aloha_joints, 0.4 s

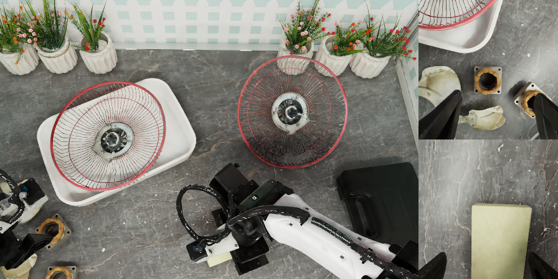R joints 40 103 65 -50 -15 -72, 215 -67 44, -14 22 -97, 93 38 -5, 90. L joints 23 71 53 -60 33 72, 244 313 138, 34 -43 -84, -78 -63 1, 74. Camera 72 1 867, 43 -3 -90, -2 -100 2
[0.398, 1.246, 0.918, -1.055, 0.575, 1.260, 0.80, 0.702, 1.797, 1.143, -0.869, -0.257, -1.251, 0.99]

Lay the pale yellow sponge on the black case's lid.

[0.398, 1.246, 0.918, -1.055, 0.575, 1.260, 0.81, 0.706, 1.828, 1.089, -0.736, -0.248, -1.225, 0.99]
